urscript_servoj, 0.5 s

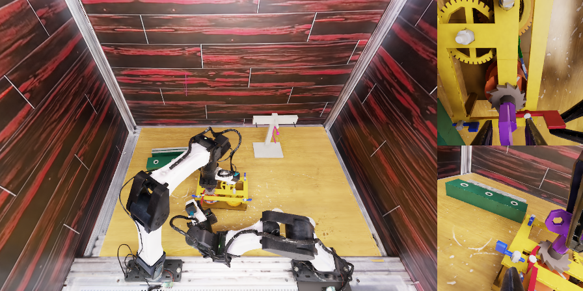R joints 82 125 65 34 64 8, 215 149 98, 95 27 -18, 31 -91 27, 0. L joints -36 108 94 -78 1 59, 281 103 136, -3 1 -100, -100 8 3, 28. Camera -124 62 885, 63 0 -77, 0 -100 -1
servoj([1.4372, 2.1790, 1.1363, 0.5925, 1.1138, 0.1323]) # right
rq_move(255) # right
servoj([-0.6226, 1.8787, 1.6388, -1.3640, 0.0120, 1.0262]) # left
rq_move(178) # left

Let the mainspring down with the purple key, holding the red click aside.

servoj([1.4365, 2.1795, 1.1496, 0.5956, 1.1120, 0.1315]) # right
servoj([-0.6240, 1.8429, 1.6149, -1.3426, 0.0084, 1.0245]) # left
rq_move(179) # left
